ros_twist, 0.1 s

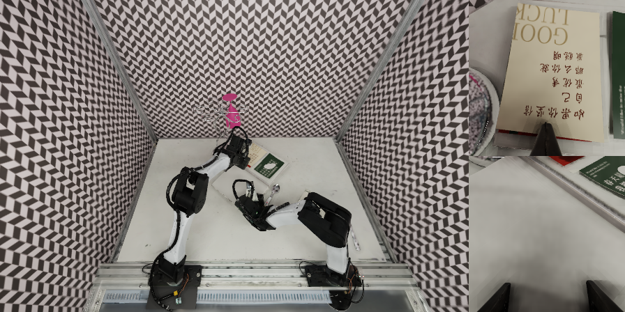R 327 -3 26, 82 5 -57, 11 -99 7, 65. L 515 26 67, 50 -36 -79, -58 -81 0, 0. Camera -108 61 881, 63 1 -78, 0 -100 -1

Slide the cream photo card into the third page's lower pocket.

right_twist: {linear: {x: 0.001, y: -0.003, z: 0.108}, angular: {x: 0.00, y: 0.00, z: 0.00}}
right_gripper: {position: 0.065}
left_twist: {linear: {x: 0.001, y: 0.000, z: 0.032}, angular: {x: -0.05, y: -0.06, z: 0.00}}
left_gripper: {position: 0.000}
